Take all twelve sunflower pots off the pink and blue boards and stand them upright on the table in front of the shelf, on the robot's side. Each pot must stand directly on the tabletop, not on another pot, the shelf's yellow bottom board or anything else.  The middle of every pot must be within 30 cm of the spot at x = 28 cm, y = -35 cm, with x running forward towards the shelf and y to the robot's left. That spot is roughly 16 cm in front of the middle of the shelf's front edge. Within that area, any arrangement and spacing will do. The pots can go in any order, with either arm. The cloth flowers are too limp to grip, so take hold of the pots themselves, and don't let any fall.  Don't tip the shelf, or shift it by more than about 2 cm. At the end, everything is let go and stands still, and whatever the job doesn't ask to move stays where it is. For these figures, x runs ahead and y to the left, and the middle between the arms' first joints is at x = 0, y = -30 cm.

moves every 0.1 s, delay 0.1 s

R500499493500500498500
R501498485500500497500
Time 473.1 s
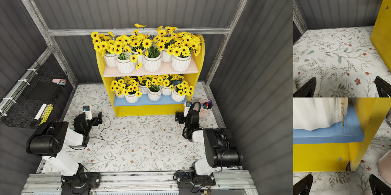C550 R561697382496545589600504502092 L408698383499533595600504500092

R501487476500500497500
R500476471
R491456476501498498500
R483449480500495498500
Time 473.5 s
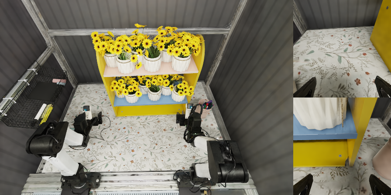C550 R561690376496542591600503503092 L408698383499533595600504500092

R474443487497493498500
R470438492496492499500
R468436494496492499500
R468438493495493498500
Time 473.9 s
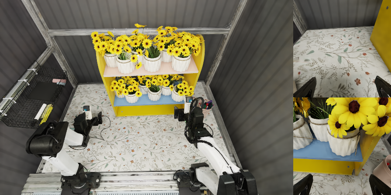C550 R552666374488535593599502512092 L408698383499533595600504500092

R469438493495493498500
R469436494496493499500
R470435495497493499500
R469437495497493499500
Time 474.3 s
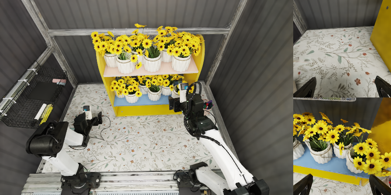C550 R540641374478533592597501523092 L408698383499533595600504500092

R469436495497493499500
R469435496498493500500
R472442498498494500500
R474451500498495499500
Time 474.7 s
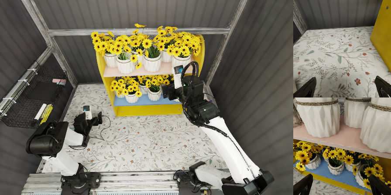C550 R527613375468529590594501534092 L408698383499533595600504500092

R478471505496496499500
R480485510496497499500
R487501511496499499500
R490507510
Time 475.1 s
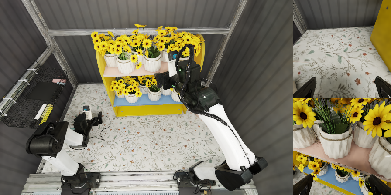C550 R521604378464531588593501537092 L408698383499533595600504500092

R495505505
R497499502
R498497501
R498497501
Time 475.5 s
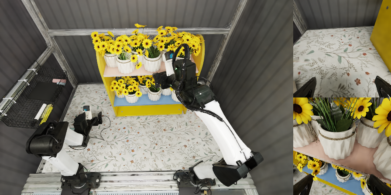C550 R519607379464533587593501538092 L408698383499533595600504500092

R498497501
R498497500
R499497501
R499497501
R500497501
R500496500
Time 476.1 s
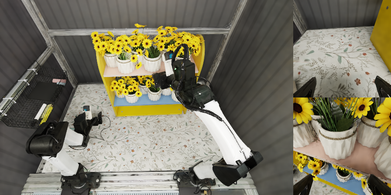C550 R519607380465534587593501537092 L408698383499533595600504500092

R500495500
R500495500
R500496500
hold
hold
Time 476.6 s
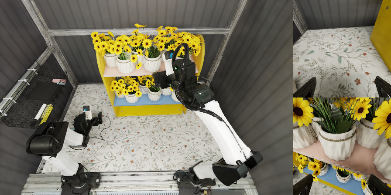C550 R519606380464533588593501537092 L408698383499533595600504500092

hold
R496500507 L503495499500501498500
R491500514499500499500 L506489499500501496500
R482500531497500498500 L515473497500503496500
R475501543496500498500 L523458495501505497500
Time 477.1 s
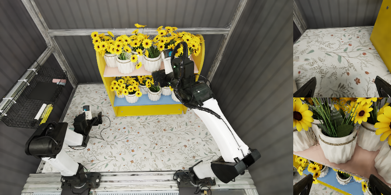C550 R517605383464532588593501537092 L408697383499533594600503500092

R476506544495500497500 L531444494500507498500
R480512538493500497500 L534439493498508498500
R487512527494500497500 L536440491495508499500
R492509521495499498500 L537444488492507500500
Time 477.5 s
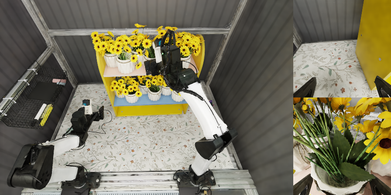C550 R509604398465533587593501537092 L419674382509525596599502490092

R496510514496499498500 L537447486489507501500
R497510512496499498500 L536447485489507501500
R497511508496499497500 L534445485490506501500
R497512506496499497500 L533444484491506502500
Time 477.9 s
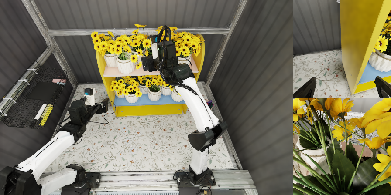C550 R506603404465533588593501537092 L435647379521526594598501478092

R499513503495499497480 L533442484491506502500
R500513501495499498480 L533440484492506502500
R501512500496499498486 L534441486492506502500
R501512500496499498486 L534445487492507503500
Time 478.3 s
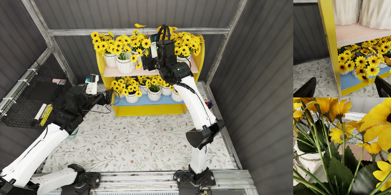C550 R505603405465534588593501537087 L448622375531526591595501468092

R502508497496499498486 L531455490492506503500
R503505494496499498490 L527462493493505503500
R505496487496499498490 L522481500493503503500
R508488482496499498490 L520493507494502503500
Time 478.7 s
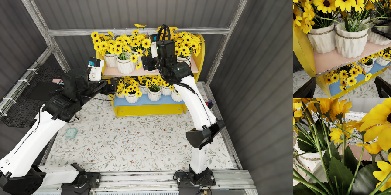C550 R506603404465535587593501537087 L458605373537528588592501461092

R515482464497499499490 L513506510495500503500
R523478448 L509510510496500502500
R529478434 L503505505
R532477423503500501490 L500498502
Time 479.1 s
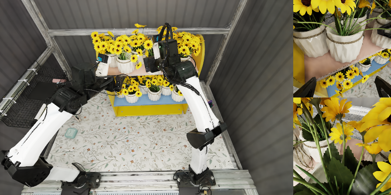C550 R509602396466541584593501537087 L463607377538534586591502459092

R523486433505499503490 L499495500
R514497448506500503490 L499495500
R499519469506500504490 L499495499
R486534484507500504490 L499495500
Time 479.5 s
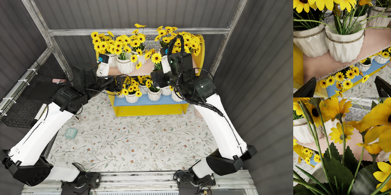C550 R516607372464545582592499540087 L463608377538534586591502459092

R475546496508499506490 L499495500
R470546503511499508490 L499496500
R468540507514499510490
R467534508515500512490
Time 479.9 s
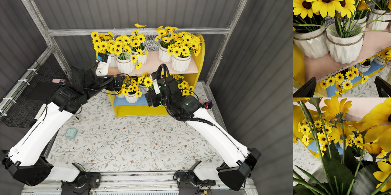C550 R508634369464553577590497544087 L463606377538533586591501460092

R466529508516500513490
R465528509516500514490
R465528511515500514490
R466530512513500513490
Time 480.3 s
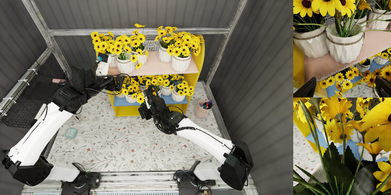C550 R497661368460550576587497548087 L463606377538534586591501460092

R474514511512501512490
R480497511512501512490
R487477511513502513490
R492470510512502512490
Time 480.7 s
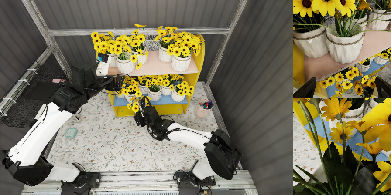C550 R491673368458549576586497550087 L463606377538534586591501460092

R496473507510502510490
R498478505508502508490
R499481504507502506490
R499482504506502506490
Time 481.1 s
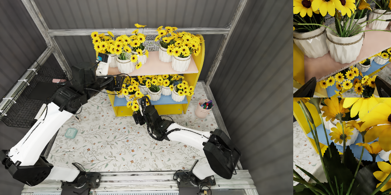C550 R490671370456544578587499550087 L463606377538534586591501460092

R499482504505502505490
R499485503504501505490
R500488501503501503490
R500491500502500503490
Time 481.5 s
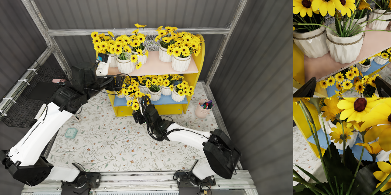C550 R490668371456540581588499548087 L463606377538534586591501460092

R500494499
R500496499
hold
hold
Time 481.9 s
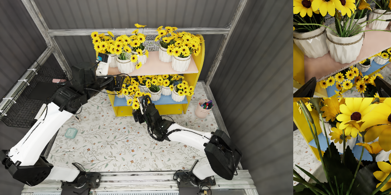C550 R490666371455537582588501548087 L463606377538534586591501460092

R500502499
R500502499
R500502499
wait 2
R500509500 L504501507
R500517500 L507501514
R500539500 L514502531
R498556501 L520502543
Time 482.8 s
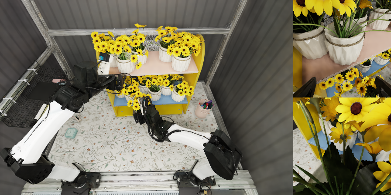C550 R490669370455537581588501548087 L465607379537535586591501460092

R497570503 L520500547
R496572504 L520498544
R495554505503500503490 L516494534503501498500
R493536507505500505490 L513490528504501498500
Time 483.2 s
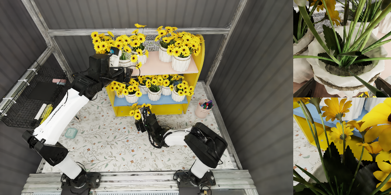C550 R492694368458544579588498548087 L471610394536537586592501461092

R493520507506500507490 L510491521503501499500
R494515507506500506490 L508492518503501499500
R496514504504500504490 L505496513
R497516503503500503490 L503499509
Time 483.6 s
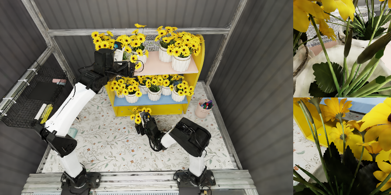C550 R491703369456540581588500548087 L475608401537534587592500461092

R499514502 L501500506500501501480
R500513501 L500500504500501501480
R500511500500500500514 L500501502500501501485
R501511500499500499506 L500501502500501501485
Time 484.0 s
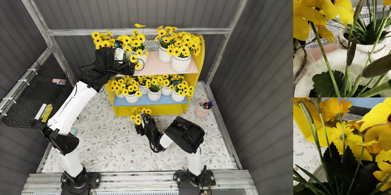C550 R490705370455536582588501548087 L475608403537533587592500461089

R501511499499500498505 L500501502500501501485
R503517498497499496500
R504521497495499494500
R504524496495499494500
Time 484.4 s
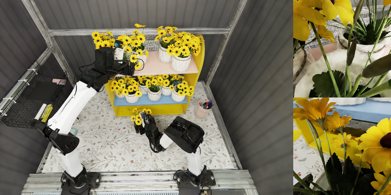C550 R489701371454531583588503548092 L475608403538534586592500460089

R505524496495500493500 L500498501
R505522497495500494500 L500496501
R507509492496500495500 L500490500
R508497488498500497500 L499484499
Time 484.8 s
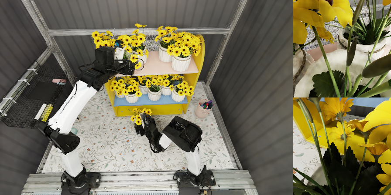C550 R490706370455536582588501548092 L476608403538535586591501459089

R513480477 L496475491
R516461469 L492468483503500499490
R515440472 L484459462504499498490
R514431478 L477451446505499497490
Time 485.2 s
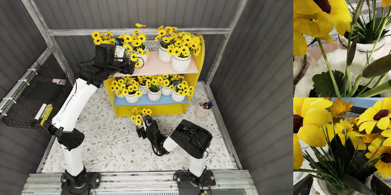C550 R493700363454537581587500550092 L475607402537539584591502459089

R519429487499504499500 L469453429506499496490
R523431492496505496500 L465452417508499495490
R534433501495507495500 L469467424509501494490
R544435507495509494500 L475480440510501493490
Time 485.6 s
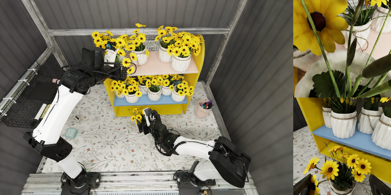C550 R496671359453529583587503549092 L467602383537543582591503458089

R555442513494512493500 L485508464509503494490
R558445514494512493500 L495527480508506494490
R557444514495511494500 L503541492509509493490
R556442513496510495500 L508544498511512491490
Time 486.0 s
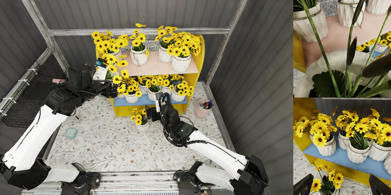C550 R512646366465530589593503535092 L460615370539546580589503455089

R555438512496509496500 L509541501514513489490
R554436512497508496500 L512536502517515488490
R549441511497507496500 L514533503519516487490
R543450510496506496500 L516532504519517487490
